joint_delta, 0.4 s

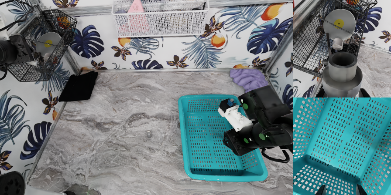R joints 22 67 64 -67 -1 -4, 227 -210 189, 30 15 -94, 43 -90 0, 36. L joints 16 89 119 -64 -3 -2, 378 426 431, 78 30 -55, 35 -94 -1, 37. Camera 0 -4 692, 61 12 -78, 8 -99 -9

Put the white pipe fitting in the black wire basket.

R500500500500500500501 L533612628549535518463
